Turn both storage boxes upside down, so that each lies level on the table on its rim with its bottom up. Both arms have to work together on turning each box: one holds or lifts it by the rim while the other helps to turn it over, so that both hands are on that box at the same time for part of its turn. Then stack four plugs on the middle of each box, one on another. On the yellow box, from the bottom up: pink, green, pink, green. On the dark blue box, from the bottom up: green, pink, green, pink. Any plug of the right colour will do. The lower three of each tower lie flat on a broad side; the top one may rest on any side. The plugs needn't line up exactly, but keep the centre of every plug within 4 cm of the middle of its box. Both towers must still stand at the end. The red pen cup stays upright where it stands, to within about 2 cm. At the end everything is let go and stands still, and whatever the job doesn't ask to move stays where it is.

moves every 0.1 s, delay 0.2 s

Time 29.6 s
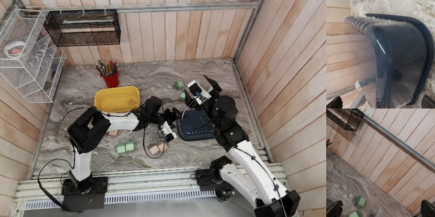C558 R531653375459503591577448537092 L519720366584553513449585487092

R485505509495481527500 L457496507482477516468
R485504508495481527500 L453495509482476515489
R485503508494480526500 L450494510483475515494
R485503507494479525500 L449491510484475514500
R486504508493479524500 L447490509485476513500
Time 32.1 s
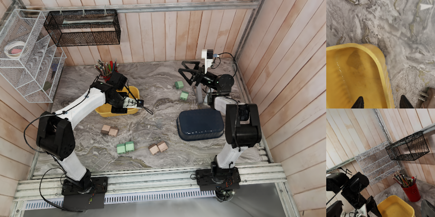C558 R518654398409475532519544588092 L452710381516595527494528404042

R497513506485490499500 L475504493490489509500
R497514506485492499500 L477503491491491508500
R498514506487493499500 L480503491492492507500
R498512506488494499500 L482503492492493507500
R498512507488495499500 L482504493492493507500
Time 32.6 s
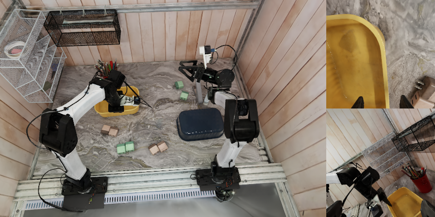C558 R517654399405480522509553584092 L445711382505597522506522403042

R499512507488496499500 L482503493492493507500
R499512507489497499500 L484503492493495506500
R500513507490498499500 L486502491493497505500
R500513507490499500500 L488502491494498504500
R500513507491499500500 L489502491494499504500
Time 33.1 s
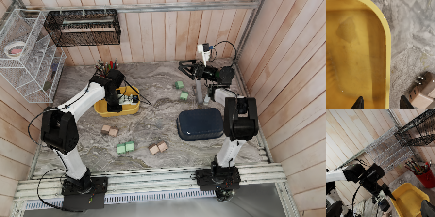C558 R517654399403483518505557582092 L442712382500598519512519403042

R500513507491500500500 L490501491494499504500
R500512507492500500500 L491501491494499504500
R500510505493500500500 L492502491494499503500
R500507504496500500500 L492502491494500503500
R500505502 L493501492495500503500
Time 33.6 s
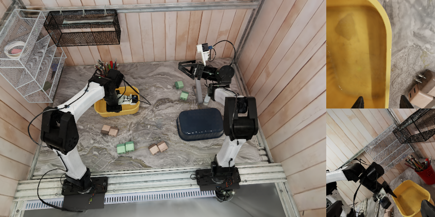C558 R517656400403484518505561579092 L441712382499598519513519403042

R500502500 L495501493496500502500
L497500495
L498500497
hold
hold
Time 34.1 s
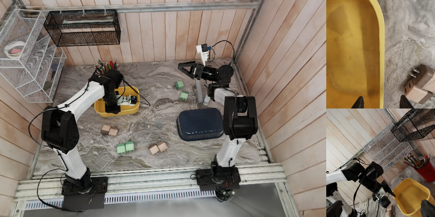C558 R517657401403485518505564577092 L439713380497599514514514402042

hold
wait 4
L501505502
L501510503
L500519505
L499526504
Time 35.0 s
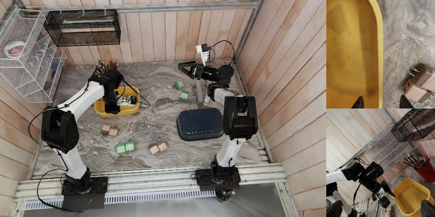C558 R517657401403485518505563577092 L439713380497599514514514402042

L499528502
L500525502499501500500
L501521503
L500518502
L500517500
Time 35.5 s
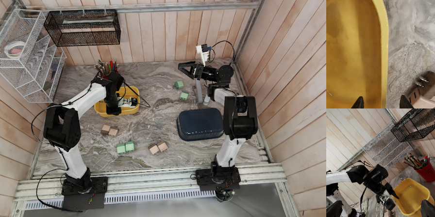C558 R517657401403485518505563577092 L439719382497599514514514402042

L500516499
L500515499
L499515498
L499515498
L499513497
